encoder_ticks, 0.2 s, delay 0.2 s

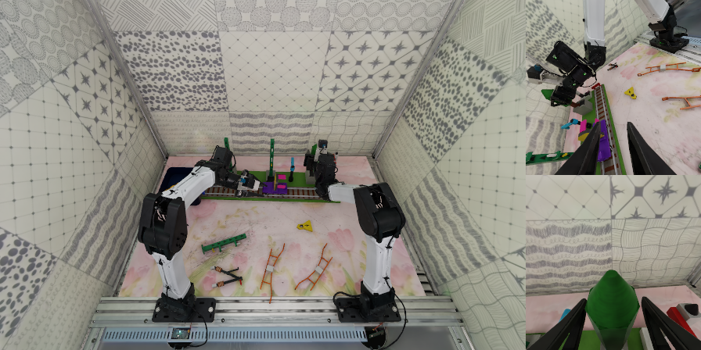R joints 15 120 72 40 18 1, 586 -199 179, 99 -5 -14, -5 -100 1, 73. L joints -16 107 86 -44 65 95, 350 47 214, -8 -93 -37, -83 27 -49, 35. Camera -135 44 878, 64 0 -76, 0 -100 0
2218,3412,2870,2504,2254,2063,73,1861,3269,3022,1548,2783,3133,35

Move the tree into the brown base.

2218,3412,2870,2504,2253,2063,31,1861,3269,3022,1548,2783,3133,36
